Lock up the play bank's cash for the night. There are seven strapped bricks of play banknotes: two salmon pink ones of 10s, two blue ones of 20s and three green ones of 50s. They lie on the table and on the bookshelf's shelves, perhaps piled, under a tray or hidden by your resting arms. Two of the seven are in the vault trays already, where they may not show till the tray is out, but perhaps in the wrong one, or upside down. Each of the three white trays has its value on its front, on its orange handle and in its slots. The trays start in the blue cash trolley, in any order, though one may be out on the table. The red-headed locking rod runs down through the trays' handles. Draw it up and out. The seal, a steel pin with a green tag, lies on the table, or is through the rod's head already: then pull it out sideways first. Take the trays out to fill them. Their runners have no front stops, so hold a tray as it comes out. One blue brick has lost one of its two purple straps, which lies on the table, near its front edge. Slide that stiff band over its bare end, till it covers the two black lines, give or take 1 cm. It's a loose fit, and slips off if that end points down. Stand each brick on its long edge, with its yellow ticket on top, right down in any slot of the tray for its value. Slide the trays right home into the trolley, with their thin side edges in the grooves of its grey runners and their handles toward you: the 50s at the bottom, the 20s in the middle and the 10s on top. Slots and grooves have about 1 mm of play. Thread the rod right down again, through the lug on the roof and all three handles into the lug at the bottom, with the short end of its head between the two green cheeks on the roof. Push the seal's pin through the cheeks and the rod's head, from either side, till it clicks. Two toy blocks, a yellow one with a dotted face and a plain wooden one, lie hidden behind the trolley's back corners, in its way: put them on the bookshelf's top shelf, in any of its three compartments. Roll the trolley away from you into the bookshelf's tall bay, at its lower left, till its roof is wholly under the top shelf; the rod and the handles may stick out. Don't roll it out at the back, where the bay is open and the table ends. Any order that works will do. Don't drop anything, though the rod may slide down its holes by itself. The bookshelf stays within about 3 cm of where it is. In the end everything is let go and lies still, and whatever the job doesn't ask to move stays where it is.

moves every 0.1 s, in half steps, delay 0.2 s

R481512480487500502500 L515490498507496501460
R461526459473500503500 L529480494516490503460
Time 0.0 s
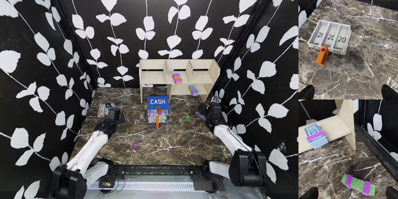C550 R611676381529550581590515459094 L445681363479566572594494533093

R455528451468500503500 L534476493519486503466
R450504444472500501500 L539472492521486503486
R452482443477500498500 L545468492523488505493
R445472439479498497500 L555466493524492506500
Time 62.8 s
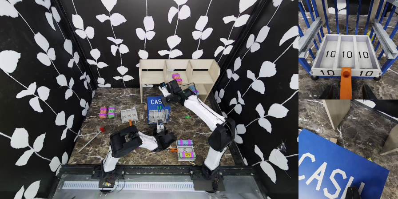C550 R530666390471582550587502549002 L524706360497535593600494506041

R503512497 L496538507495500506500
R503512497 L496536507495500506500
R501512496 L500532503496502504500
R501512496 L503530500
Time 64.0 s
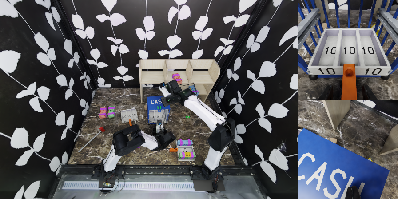C550 R530666390471582550587502549002 L523711361495537593600498506041

R501512496
R501512496
R501512496
R503512497 L500500500500500500460
R501512496 L500500500500500500460
R501512496 L500500500500500500483
R501512496 L500500500500500500485
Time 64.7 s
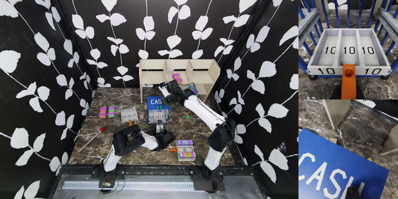C550 R530666390471582550587502549002 L523711361496537593600497506017

R501512496 L500500500500500500485
R501512496 L500500500500500500485
R501512496
R503512497
R503512497
R501512496
R501512496
R501512496
R501512496
R501512496
R501512496
R503512497
R503512497
R501512496
R501512496
R501512496 L495502482500496500490
R501512496 L490506464499494501490
R501512496 L488504454499494504490
R503512497 L487504445499494504490
R503512497 L487502448497494503490
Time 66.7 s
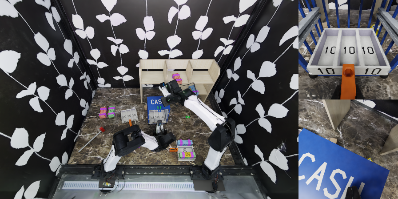C550 R530666390471582550587502549002 L523711360495537593600497506016

R501512496 L488500451
R501512496 L488500451
R501512496 L486500455
R503512497 L488498457
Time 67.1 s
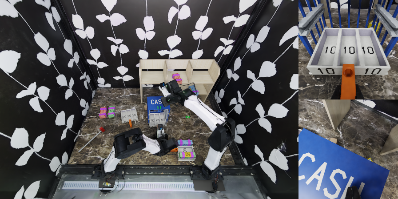C550 R530666390471582550587502549002 L524711353494536593600497508016

R503512497 L487498458
R503512497 L487498461
R501512496 L488496462
R501512496 L487496464
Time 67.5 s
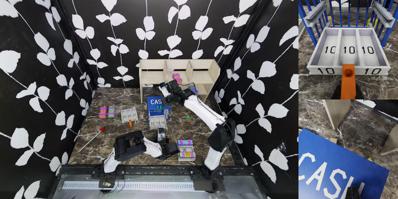C550 R530666390471582550587502549002 L524711347494536593600497508016

R503512497 L487496464
R503512497 L487496467
R503512497 L488496468
R503512497 L488496468
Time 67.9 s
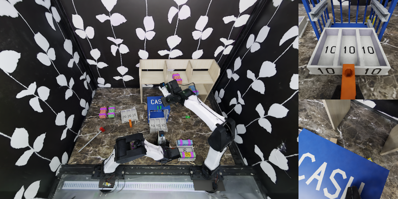C550 R530666390471582550587502549002 L524711342494537593600497508016

R503512497 L488496468
R503512497 L488498468
R501512496 L490498469
R501512496 L489494471
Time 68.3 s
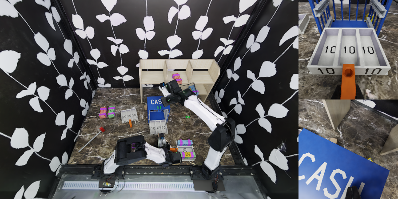C550 R530666390470582550587502549002 L525711336494539592600496508016

R503512497 L490492475
R503512497 L490492478
R503512497 L495492482502500504490
R501512496 L498492485
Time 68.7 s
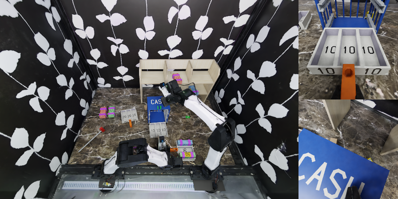C550 R530666390470582550587502549002 L525712332493539592600496509016

R503512497 L503492484
R503512497 L508492483502502504490
R503512497 L504490487
R501512496 L500486494
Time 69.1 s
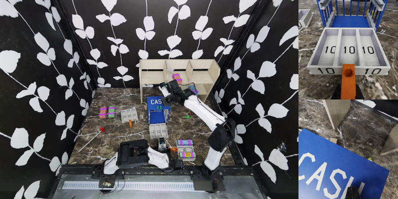C550 R530666390470582550587502549002 L525712330493539592600496509016

R503512497 L497486500
R503512497 L497484500
R503512497 L497484500
R503512497 L497484500
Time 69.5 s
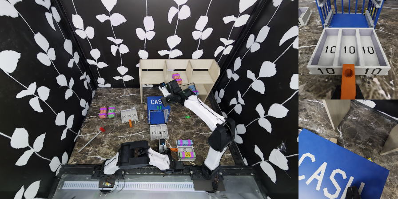C550 R530666390470582550587502549002 L526712328494540591600496508016

R503512497 L499486501
R503512497 L499488501
R501512496 L500490500
R501512496 L501492501
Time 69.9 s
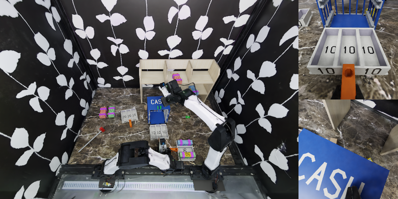C550 R530666390470582550587502549002 L525712328493540591600498508016

R503512497 L501492501
R503512497 L501494501
R503512497 L501496501
R503512497
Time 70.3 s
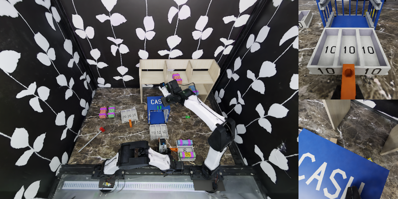C550 R530666390470582550587502549002 L525711328493540592600498508016

R503512497
R503512497
R503512497
R503512497
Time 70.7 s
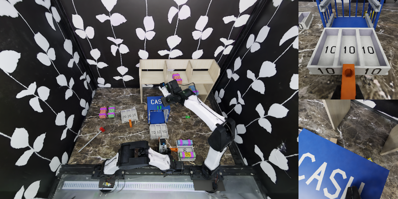C550 R530666390470582550587502549002 L525711328493538592600498508016

R509496484490500493500 L494482500499500504490
R516480474484500488500 L489462501498500509490
R509444487490500493500 L493444493499502507490
R500410503503500500500 L499430486499504504490
R496412513513502506500 L517422475498510496490
R494414519520502510500 L529422465498514493490
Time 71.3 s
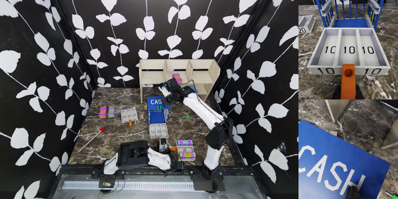C550 R531667388475588541587502549002 L525708328492538592600502508016

R493424520523502513500 L542424465498524496490
R490422526526502513500 L554426468500532500490
R485420532529502516500 L549438479500530500490
R486418533529502516500 L546448488500530497490
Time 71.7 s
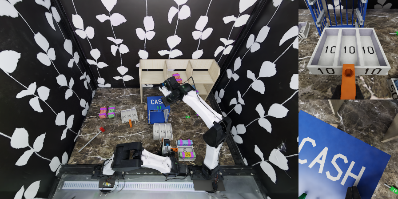C550 R532666386477590536587502549002 L530698322502538592600499499016

R486424533528502514500 L544460494500530497490
R490438526525502511500 L542468498498532496490
R492458517517502508500 L547468499498534493490
R498472509512502505500 L548472503495536490490
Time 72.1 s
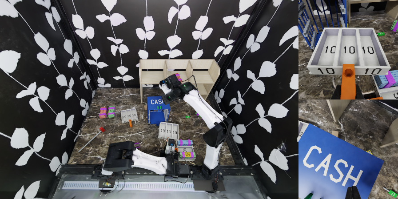C550 R531661388475588541587503549002 L536691320513538592599500486016

R502480504507502504500 L551474503494538489490
R504488501 L550478510494538489490
R504496498 L550480513495538488490
R503504497 L547482513494536486490
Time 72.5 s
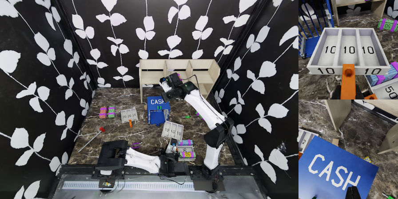C550 R530656390471583547587503549002 L539689320527537589595503470016

R501512499 L547480510495536485490
R501514499 L550476510493538483490
R501514499 L553474510495540482490
R501512499 L555474514496542480490
